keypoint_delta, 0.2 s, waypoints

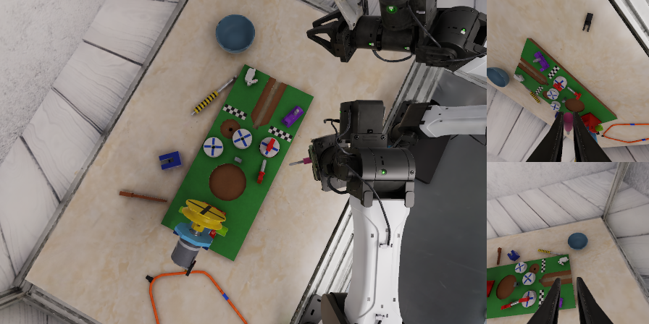R 151 564 351, -74 55 39, 55 16 82, 24. L 160 624 90, -13 97 20, 23 22 -95, 12. Camera 845, 0 99 13, 100 0 0

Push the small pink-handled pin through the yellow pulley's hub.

R500500500498500497503501504 L475451462486487549480486519
